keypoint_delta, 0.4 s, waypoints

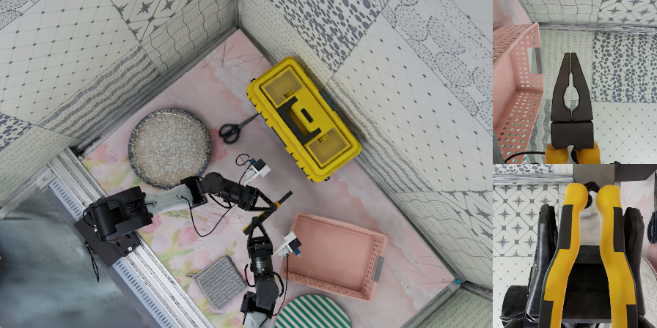R 25 1025 -83, -15 1 99, -1 100 -1, 66. L 68 1033 -42, 93 2 -37, 2 -100 1, 39. Camera 1210, 0 100 8, 100 0 0

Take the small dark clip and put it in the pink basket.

R500501503500564500501442500 L499498500500539500502462501
